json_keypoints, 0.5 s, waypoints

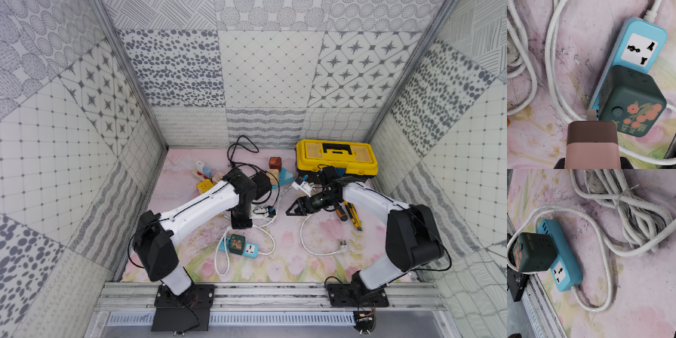R 267 -95 135, -7 78 -62, 45 -53 -72, 88. L 203 110 174, 4 7 -100, -99 -10 -4, 27. Camera -114 71 868, 63 -1 -78, 0 -100 1
{"right": {"points": [275.7, -189.0, 209.3, 242.5, -66.8, 173.5, 291.0, -124.1, 95.9]}, "left": {"points": [198.4, 101.8, 293.7, 179.8, 107.7, 173.1, 226.2, 112.3, 175.2]}}

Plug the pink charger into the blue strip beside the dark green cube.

{"right": {"points": [275.6, -189.0, 209.4, 242.4, -66.8, 173.5, 290.9, -124.1, 95.9]}, "left": {"points": [132.6, 19.9, 221.8, 134.2, 60.8, 108.6, 153.7, 56.2, 108.9]}}
